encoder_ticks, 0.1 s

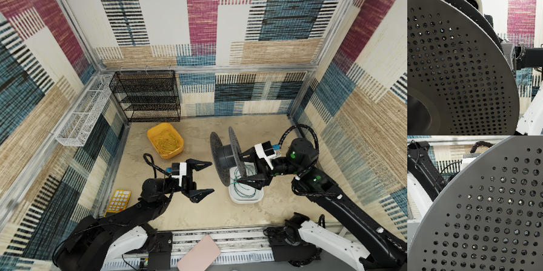R joints 31 47 48 -5 -60 -1, 144 -56 371, 0 100 -4, 100 -1 -7, 77. L joints -38 61 17 76 48 -24, 141 41 329, 0 -94 35, -100 0 1, 92. Camera -117 59 869, 63 -1 -78, -4 -100 -2
2396,2587,2596,1990,1366,2034,77,1615,2742,2244,2909,2595,1774,92

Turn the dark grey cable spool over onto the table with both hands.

2393,2586,2593,2023,1362,2033,37,1614,2742,2248,2911,2588,1767,92
